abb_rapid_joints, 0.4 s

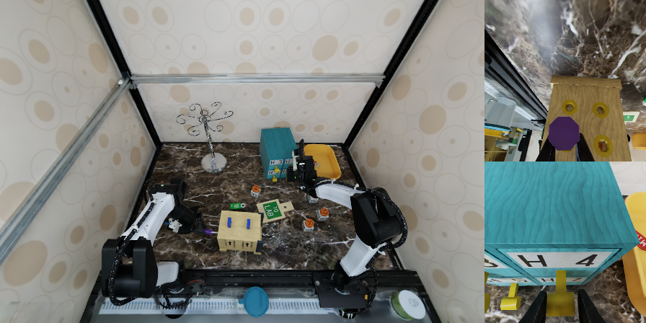R joints 19 101 57 7 11 8, 464 -177 115, 80 8 -59, 10 -100 0, 29. L joints -2 74 50 -74 31 -85, 161 217 119, -13 -51 -85, 99 -9 -10, 17. Camera -137 68 883, 65 0 -76, 0 -100 1
T_ROB_R: MoveAbsJ [19.2,100.6,57.2,6.8,11.3,8.1], vmax, fine, tool0;
T_ROB_R: g_MoveTo 29.5;
T_ROB_L: MoveAbsJ [-1.8,74.4,49.9,-74.3,30.5,-85.2], vmax, fine, tool0;
T_ROB_L: g_MoveTo 17.5;

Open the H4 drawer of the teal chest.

T_ROB_R: MoveAbsJ [19.2,100.5,56.9,6.6,11.3,8.1], vmax, fine, tool0;
T_ROB_R: g_MoveTo 18.6;
T_ROB_L: g_MoveTo 0.0;
